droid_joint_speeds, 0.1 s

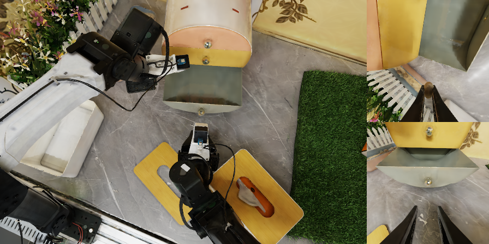R joints 58 114 51 31 37 21, 334 42 56, 87 26 -42, 29 -96 1, 40. L joints -15 103 88 -52 -7 49, 419 221 148, 41 3 -91, -80 -47 -37, 13. Camera 162 13 742, 27 12 -96, 37 -93 -1

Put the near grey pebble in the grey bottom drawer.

[0.00, 0.00, 0.00, 0.00, 0.00, 0.00, 0.58, -0.14, 0.24, 0.24, -0.07, -0.04, 0.03, 0.91]
